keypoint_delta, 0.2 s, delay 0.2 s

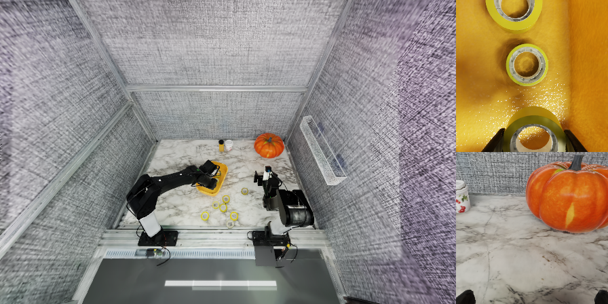R 237 780 486, -1 24 97, 100 -3 2, 93. L -104 817 414, 24 95 22, 90 -13 -42, 47. Camera 878, 0 76 65, 100 0 0

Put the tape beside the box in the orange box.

R500500500 L504526503496497507520496497
